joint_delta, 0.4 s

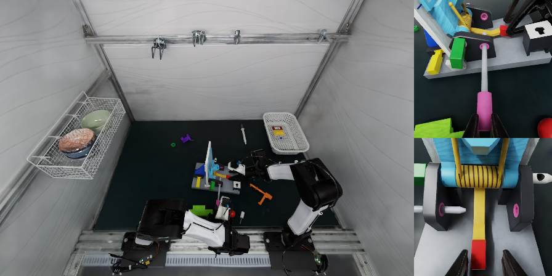R joints 18 100 40 3 -47 -50, 294 -82 46, 14 81 -56, 99 -15 3, 34. L joints -95 111 61 -48 -60 -82, 122 -5 60, 87 1 -50, -14 -96 -25, 15. Camera -134 37 862, 65 1 -76, 0 -100 -1

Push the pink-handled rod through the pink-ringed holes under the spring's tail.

R509493509464511498466 L500500500501500500485
